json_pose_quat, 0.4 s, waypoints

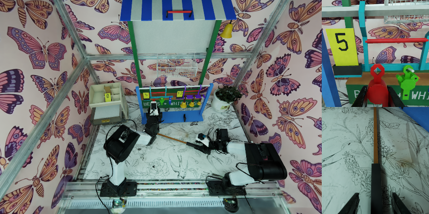R 251 -177 40, 29 76 -59, 93 -36 0, 42. L 457 108 223, 99 4 12, 4 -100 -1, 24. Camera -115 62 903, 63 0 -78, -1 -100 -1
{"right": {"position": [0.251, -0.177, 0.040], "rotation": [0.258, -0.735, -0.504, -0.373], "gripper": 0.042}, "left": {"position": [0.457, 0.108, 0.223], "rotation": [0.020, -0.663, -0.009, -0.748], "gripper": 0.024}}

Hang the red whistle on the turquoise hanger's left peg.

{"right": {"rotation": [0.259, -0.734, -0.504, -0.374]}, "left": {"position": [0.462, 0.111, 0.216], "rotation": [0.028, -0.663, -0.007, -0.748], "gripper": 0.019}}
